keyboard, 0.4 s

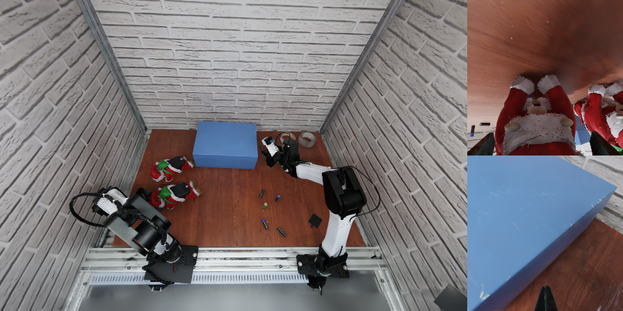R 192 775 620, -56 47 68, 72 -12 68, 0. L -311 799 341, 41 78 48, -65 -12 75, 81. Camera 886, 3 79 61, 100 -4 0

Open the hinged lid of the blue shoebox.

R> d1 w1 L> a5 r64 i4 e8 j4
